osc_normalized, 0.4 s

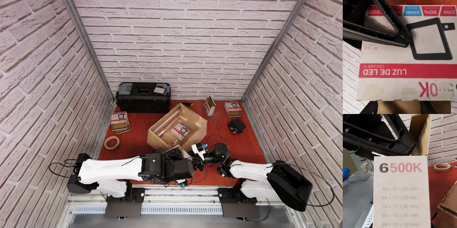R 124 -1 205, -11 99 -2, 97 10 -22, 37. L 131 42 268, 69 -26 -68, -21 82 -53, 50. Camera -128 71 893, 63 -1 -78, 0 -100 2

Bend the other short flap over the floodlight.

[0.000, 0.000, 0.002, 0.000, 0.000, 0.000, 0.25, -0.002, 0.176, 0.170, -0.057, 0.232, -0.160, -0.66]
